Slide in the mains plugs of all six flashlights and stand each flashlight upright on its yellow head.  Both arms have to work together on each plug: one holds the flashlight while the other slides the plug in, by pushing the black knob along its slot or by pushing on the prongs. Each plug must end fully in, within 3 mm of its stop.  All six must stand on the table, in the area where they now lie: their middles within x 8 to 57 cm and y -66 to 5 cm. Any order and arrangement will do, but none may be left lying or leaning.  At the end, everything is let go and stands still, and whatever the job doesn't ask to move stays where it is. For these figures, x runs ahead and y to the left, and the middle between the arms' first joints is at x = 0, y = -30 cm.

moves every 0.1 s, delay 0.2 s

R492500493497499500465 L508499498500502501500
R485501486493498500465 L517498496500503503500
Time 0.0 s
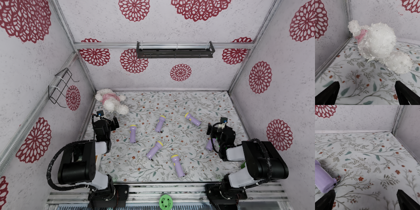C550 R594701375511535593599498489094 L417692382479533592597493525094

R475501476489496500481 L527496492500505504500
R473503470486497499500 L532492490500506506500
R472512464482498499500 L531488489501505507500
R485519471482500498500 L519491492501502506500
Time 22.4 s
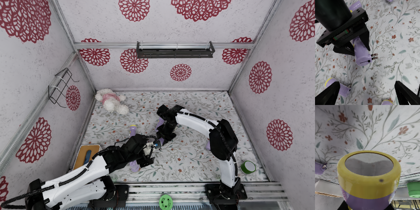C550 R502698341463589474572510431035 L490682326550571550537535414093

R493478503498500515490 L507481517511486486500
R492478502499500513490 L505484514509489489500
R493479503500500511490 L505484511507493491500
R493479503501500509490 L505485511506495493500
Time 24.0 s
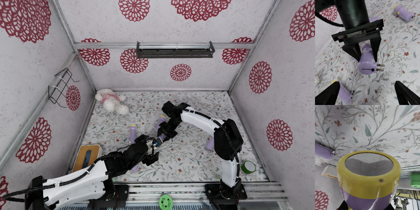C550 R500691342449581471569519430035 L493678330550556566554539425093

R500502500
R500502500
R500503500
R501503499
R501503499
R501503499
R501503499
R501503499
R501503499
R501503499
R501503500 L506505508499502502500
R501503500 L513510515498503504500
R501503500 L520512522498504504500
R501502499 L527510526500505503500
R501502500 L525501521502506500500
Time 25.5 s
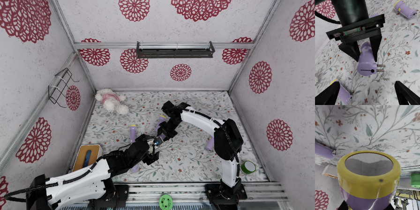C550 R500691342449581471569519430035 L493681332548560564553538425093

L521491516504505496500
L515486510505504495500
L511487507504503496500
L508490505503502497460
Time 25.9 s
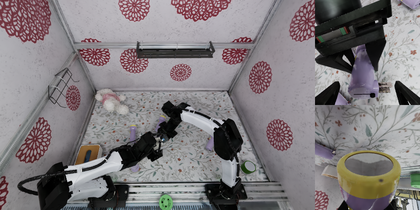C550 R500692342449581471569518430035 L498687338546564561549539422093

L506492504503502498460
L506492504502502498460
L505492505503501498460
L504492504503501498460
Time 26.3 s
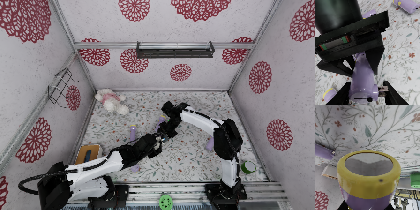C550 R501692342450581470570518430035 L499686338548563561549538422050

R498500501 L505493502502502498463
R498499502 L505493502502502498464
R498500502 L504493502502501498464
L504494501
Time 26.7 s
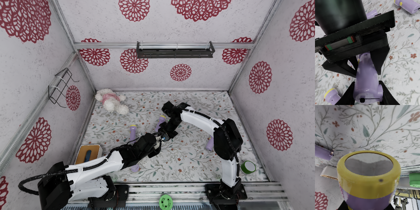C550 R501692342450581470570517430035 L499686339548563562549539422038

L504494501
L504494501
L504494501
R500499500500501500524 L504494501
R500499500500501500524 L504494501
R504493503500501500522 L504495501
R509487504 L498503499
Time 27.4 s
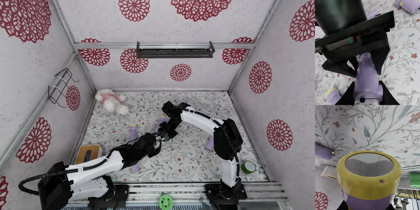C550 R501692342450581471569518430047 L500684339549561562549540422038

R516475506 L492512496496499504490
R522465510 L491514495495498505490
R521470506 L491514494496499505490
R516483508502497497500 L488515484492499508490
